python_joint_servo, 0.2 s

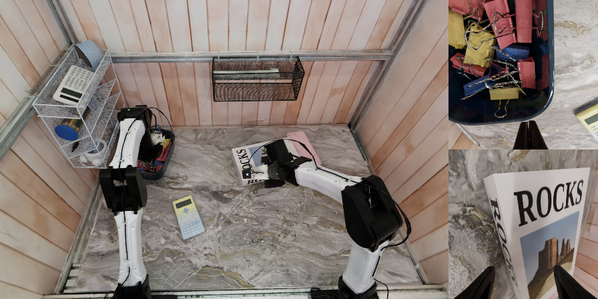R joints 26 108 73 -21 7 -74, 435 -116 77, 55 14 -83, 83 8 56, 64. L joints 4 141 143 -92 0 23, 466 329 106, -1 1 -100, -34 -94 0, 0. Camera -118 60 886, 64 -1 -77, -3 -100 -1
right.servo_j([0.458, 1.881, 1.278, -0.364, 0.121, -1.292])
right.gripper.move(0.064)
left.servo_j([0.062, 2.455, 2.488, -1.607, 0.000, 0.403])
left.gripper.move(0.000)

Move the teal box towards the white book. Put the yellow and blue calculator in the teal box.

right.servo_j([0.480, 1.928, 1.356, -0.442, 0.144, -1.352])
right.gripper.move(0.063)
left.servo_j([0.061, 2.465, 2.497, -1.610, 0.003, 0.399])
